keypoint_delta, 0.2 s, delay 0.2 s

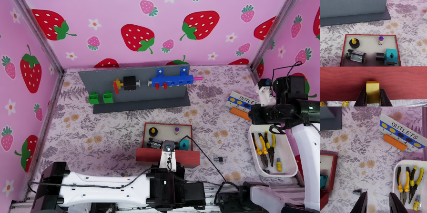R 350 610 365, -3 87 50, 100 0 5, 32. L 33 672 214, 6 65 76, 100 -2 -7, 16. Camera 874, 1 84 55, 100 -1 0

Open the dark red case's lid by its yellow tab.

R500500500495500500504500501 L501516482491519484500518482
